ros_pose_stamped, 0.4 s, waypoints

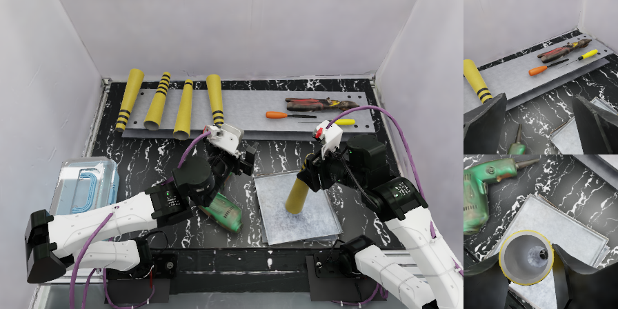R 198 -158 237, 60 59 -54, 66 -75 -8, 37. L 229 14 340, 87 -50 5, -50 -87 -3, 72. Camera -174 33 940, 51 1 -86, 0 -100 -1
right_pose: {position: {x: 0.1978, y: -0.1581, z: 0.2375}, orientation: {x: -0.826, y: -0.291, z: -0.436, w: 0.205}}
right_gripper: {position: 0.0369}
left_pose: {position: {x: 0.2293, y: 0.0135, z: 0.3403}, orientation: {x: 0.665, y: -0.188, z: 0.702, w: 0.174}}
left_gripper: {position: 0.0716}

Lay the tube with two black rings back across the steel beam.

right_pose: {position: {x: 0.2339, y: -0.1327, z: 0.3015}, orientation: {x: -0.850, y: -0.230, z: -0.373, w: 0.291}}
right_gripper: {position: 0.0000}
left_pose: {position: {x: 0.2292, y: 0.0136, z: 0.3404}, orientation: {x: 0.665, y: -0.189, z: 0.701, w: 0.174}}
left_gripper: {position: 0.0722}
